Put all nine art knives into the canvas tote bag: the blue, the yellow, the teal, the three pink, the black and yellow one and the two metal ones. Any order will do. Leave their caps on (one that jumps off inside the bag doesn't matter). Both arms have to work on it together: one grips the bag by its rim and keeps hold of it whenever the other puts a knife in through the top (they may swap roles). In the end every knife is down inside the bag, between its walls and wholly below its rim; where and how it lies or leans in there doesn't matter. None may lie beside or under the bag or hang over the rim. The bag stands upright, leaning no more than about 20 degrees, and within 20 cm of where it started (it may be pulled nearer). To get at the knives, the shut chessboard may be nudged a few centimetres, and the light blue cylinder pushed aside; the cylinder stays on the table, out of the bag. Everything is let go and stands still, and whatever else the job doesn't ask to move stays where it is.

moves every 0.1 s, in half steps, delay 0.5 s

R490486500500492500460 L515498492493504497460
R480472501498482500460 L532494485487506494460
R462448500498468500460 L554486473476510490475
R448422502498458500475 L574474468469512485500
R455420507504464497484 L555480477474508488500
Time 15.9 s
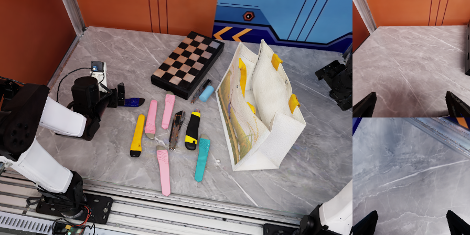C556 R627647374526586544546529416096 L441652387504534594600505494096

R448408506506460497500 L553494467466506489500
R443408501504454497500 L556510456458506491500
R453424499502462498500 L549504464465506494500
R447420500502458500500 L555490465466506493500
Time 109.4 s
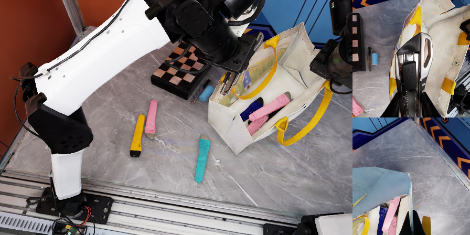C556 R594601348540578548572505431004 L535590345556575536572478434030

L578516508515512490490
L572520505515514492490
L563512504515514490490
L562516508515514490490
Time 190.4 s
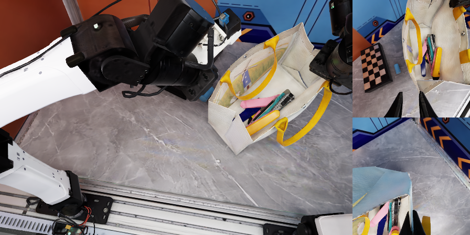C556 R594601348540578548573505431004 L518588338560560553555517418024

R516530534490500512497
R515528528492502511497
R515530528492502511497
R516528526492504511497
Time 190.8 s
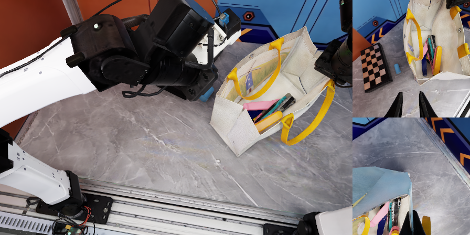C556 R599607352535585540571504430004 L518588338560560553555517418024

R511522520493504509497
R509520521495502507497
R509518519495502507497
R509520519495504507497
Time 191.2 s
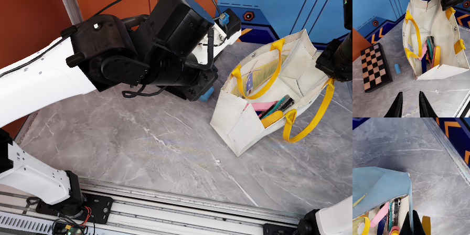C556 R602611356530589536572504430004 L518588338560560553555517418024

R511522518493504507497
R511522516493504507497
R508518515495504507497
R506514511497504505497
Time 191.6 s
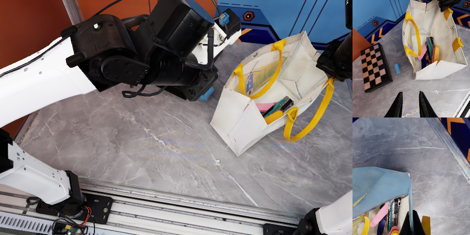C556 R604613358527590533571504430004 L518588338560560553555517418024

R506510509499504504497
R506510509499504504497
R506510509499504504497
R506510509498504502497
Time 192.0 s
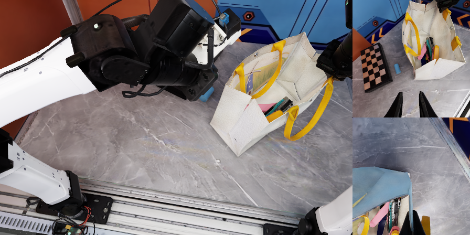C556 R605615360526592531572503430004 L518588338560560553555517418024

R505508507
R503506506
R501504506
R501502504
R501502504
hold
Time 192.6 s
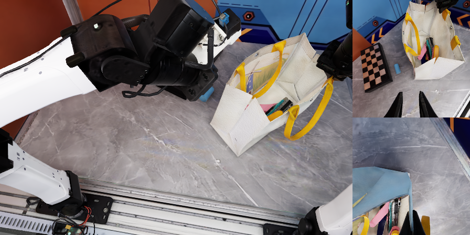C556 R605616360525592530571503430004 L518588338560560553555517418024

hold
hold
hold
hold
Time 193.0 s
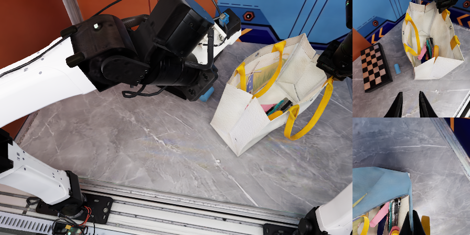C556 R606616360525593529571503430004 L518588338560560553555517418024

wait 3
R499500504500502502529
R499502504500502502529
R501504496496498499520
R499520472484494499500
R496526464477492498500
R496526464478492500500
R497526468479492506500
R496524474480492513500
